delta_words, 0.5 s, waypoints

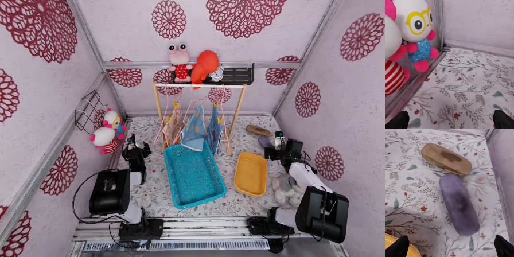R 453 757 487, 10 65 76, 99 -16 1, 93. L -331 765 512, -38 26 89, 92 0 40, 93. Camera 896, 0 76 64, 100 0 0

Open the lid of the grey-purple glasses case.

R right 46 down 18 away 16 tipnear 35 ccw 16
